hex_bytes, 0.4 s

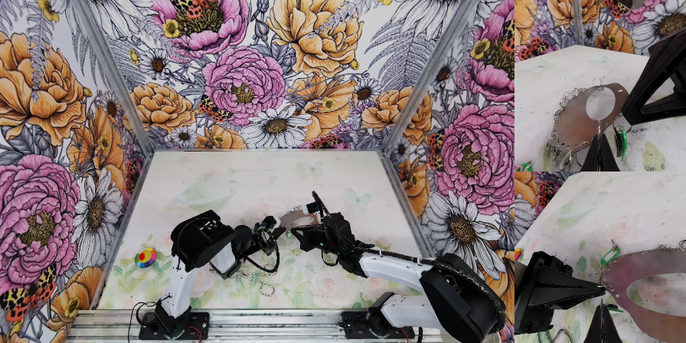R 129 794 406, -68 50 54, 74 47 49, 1. L 89 819 422, 86 15 49, 50 -1 -87, 2. Camera 886, 0 76 65, 100 0 0

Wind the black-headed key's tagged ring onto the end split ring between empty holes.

83180582E7FF8077FEFFF7FF8047FD80D7FF7FBFFF
